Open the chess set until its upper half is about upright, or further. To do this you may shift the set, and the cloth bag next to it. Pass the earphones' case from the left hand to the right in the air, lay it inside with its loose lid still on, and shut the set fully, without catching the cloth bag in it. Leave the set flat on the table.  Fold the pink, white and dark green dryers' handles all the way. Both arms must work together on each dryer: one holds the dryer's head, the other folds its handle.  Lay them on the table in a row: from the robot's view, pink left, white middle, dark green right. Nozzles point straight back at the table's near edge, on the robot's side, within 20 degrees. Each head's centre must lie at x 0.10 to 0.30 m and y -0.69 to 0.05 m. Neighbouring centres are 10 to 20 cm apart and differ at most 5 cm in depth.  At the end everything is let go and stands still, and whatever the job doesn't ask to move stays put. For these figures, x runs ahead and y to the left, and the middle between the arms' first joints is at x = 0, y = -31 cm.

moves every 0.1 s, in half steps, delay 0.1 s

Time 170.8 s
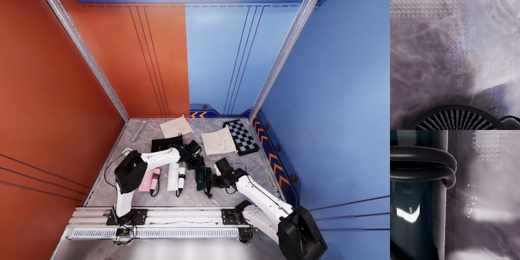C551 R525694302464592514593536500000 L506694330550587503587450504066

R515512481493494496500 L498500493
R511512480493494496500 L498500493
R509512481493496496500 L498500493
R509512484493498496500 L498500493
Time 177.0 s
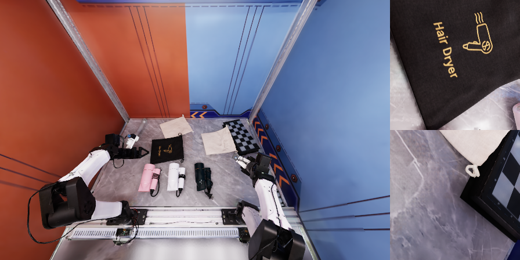C551 R579680332504572569552440561035 L413672344554572545584450479084

R521480533525480482500 L429472523537500513500
R521478536526478481500 L431470520539504517500
R524474539528476479500 L427470519539504520500
R532478541528474477500 L406470516542500523500
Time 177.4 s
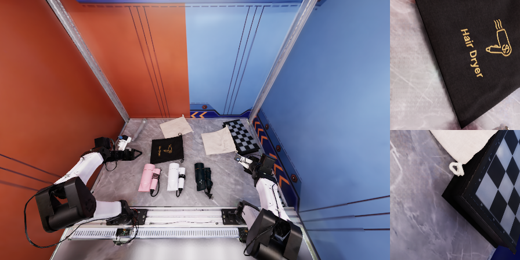C551 R584680336503566575542431559035 L402672343550569553586455476084

R519478535523480481500 L428472518536500520500
R518474536525478479500 L428474515537502521500
R522474538529476478500 L423478512538502524500
R529478539530474476500 L401480509540498527500
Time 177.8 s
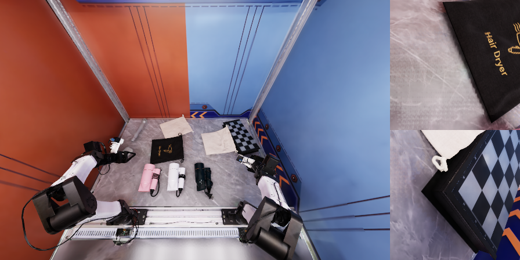C551 R589680340501560580531424557035 L392672342545566560589463474084

R522478529523480481500 L425480515535500524500
R519472532526478478500 L431494515533502526500
R522468535528476477500 L427508511533502526500
R529474539528476477500 L411520507533498526500
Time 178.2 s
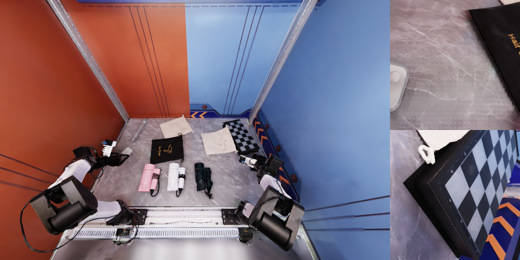C551 R593681343498554584521418553035 L382673340539562569592473472084

R524470533525480479500 L425512512528498523500
R521460536526482478500 L440508517526500525500
R522454535526482478500 L447506519526502525500
R524460533523484481500 L445512514523500522500
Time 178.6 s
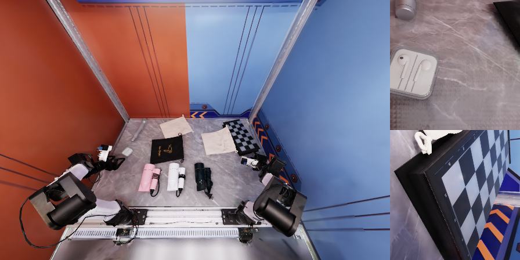C551 R597682346495548587512413549035 L374678338533559574594481473084

R522466529521486484500 L448512511520498519500
R516468526519488485500 L454504514520500519500
R512470522517490488500 L462494517519500518500
R511470521515492490500 L464494518517500516500
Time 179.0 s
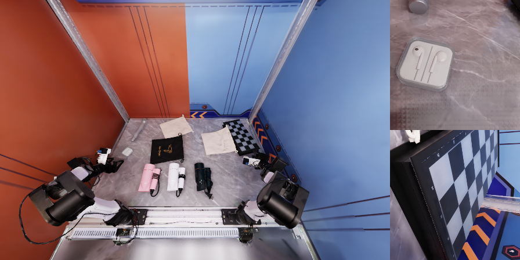C551 R599681348492544590505410544035 L370682337530557576595486473084

R512470519515492490500 L465496517516500515500
R513472518514494488500 L464500512515498514500
R513474518512494490500 L464500512513498512500
R513476518512494490500 L465500511513498512500
